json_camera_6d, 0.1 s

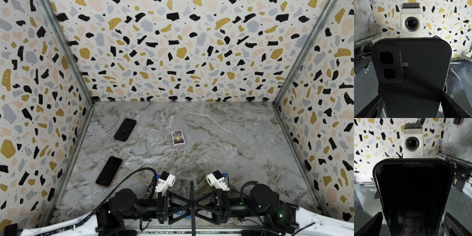R 63 274 598, -100 4 2, 4 66 75, 83. L 32 274 599, 100 -2 -3, -4 -66 -75, 74. Camera 889, 1 -65 -76
{"right": {"position": [0.063, 0.274, 0.598], "rotation": [-0.016, -0.748, 0.664, 0.043, 0.663, 0.748], "gripper": 0.083}, "left": {"position": [0.032, 0.274, 0.599], "rotation": [0.002, -0.754, 0.657, -0.039, -0.656, -0.754], "gripper": 0.074}}

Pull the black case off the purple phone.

{"right": {"position": [0.063, 0.274, 0.598], "rotation": [-0.016, -0.748, 0.663, 0.043, 0.662, 0.748], "gripper": 0.049}, "left": {"position": [0.032, 0.274, 0.599], "rotation": [0.002, -0.755, 0.656, -0.039, -0.656, -0.754], "gripper": 0.050}}
